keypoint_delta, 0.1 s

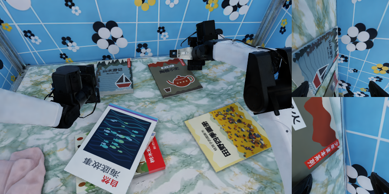R 190 496 677, -12 65 75, 0 -76 65, 93. L -208 445 481, 7 35 94, -1 -94 35, 93. Camera 542, -2 76 65, 100 3 0

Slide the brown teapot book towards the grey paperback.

R505493496507506490502503500 L500500500500495502500504499
